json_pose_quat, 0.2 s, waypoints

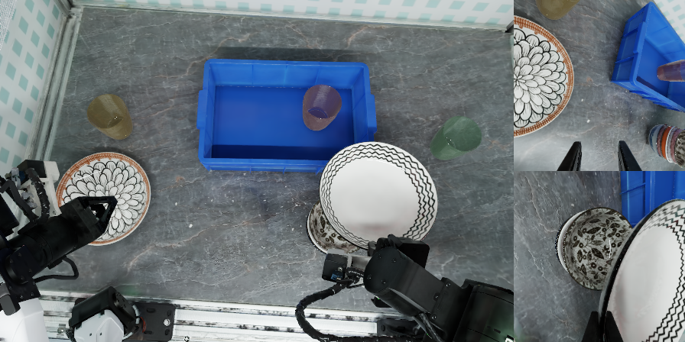R 149 -145 201, 50 18 -85, 87 -7 49, 5. L 190 309 207, 61 -31 -73, 29 -77 57, 27. Camera 74 53 846, 29 1 -96, 7 -100 1
{"right": {"position": [0.149, -0.145, 0.201], "rotation": [0.114, 0.686, 0.673, 0.251], "gripper": 0.005}, "left": {"position": [0.190, 0.309, 0.207], "rotation": [0.242, 0.900, 0.236, 0.277], "gripper": 0.027}}

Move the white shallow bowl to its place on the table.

{"right": {"position": [0.172, -0.211, 0.202], "rotation": [0.180, 0.765, 0.562, 0.259], "gripper": 0.000}, "left": {"position": [0.200, 0.283, 0.201], "rotation": [0.219, 0.919, 0.164, 0.283], "gripper": 0.028}}
